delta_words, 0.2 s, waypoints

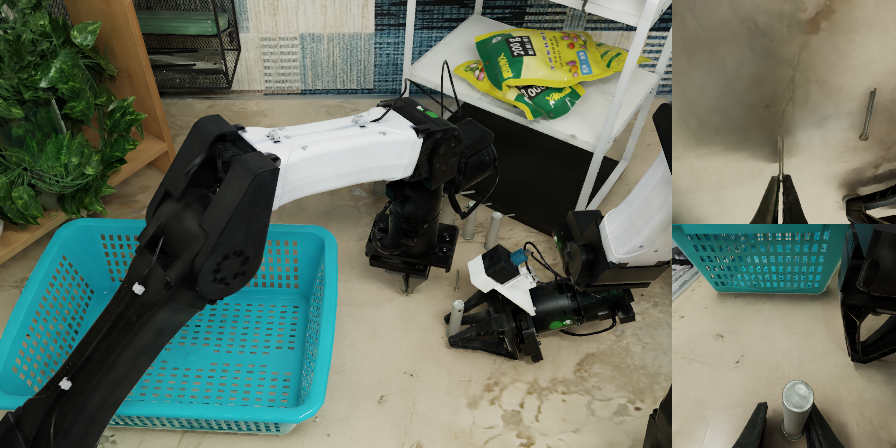R 139 692 484, -93 36 -3, -2 3 100, 30. L 82 684 550, 1 100 1, 96 -1 -28, 5. Camera 713, -1 72 69, 100 2 0

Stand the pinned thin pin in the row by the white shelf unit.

R left 2 up 1 away 5 tipaway 2 open 1 L left 4 up 13 near 4 tipnear 1 tipleft 1 close 5
